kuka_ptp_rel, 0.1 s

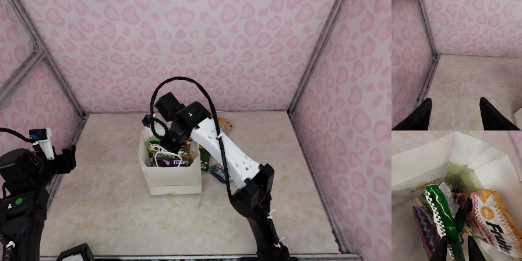R joints 43 122 137 -78 -2 -23, 351 34 251, 30 34 -89, 89 -43 13, 25. L joints 21 47 50 -24 15 6, 299 372 302, 93 8 -35, 9 -100 0, 64. Camera -116 -66 880, 64 1 -77, -1 -100 -1

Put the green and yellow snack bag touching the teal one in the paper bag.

R: PTP_REL {A1 0.46, A2 -1.05, A3 -1.40, A4 0.40, A5 0.09, A6 0.48}
R: GRIP(35.6)
L: GRIP(63.9)
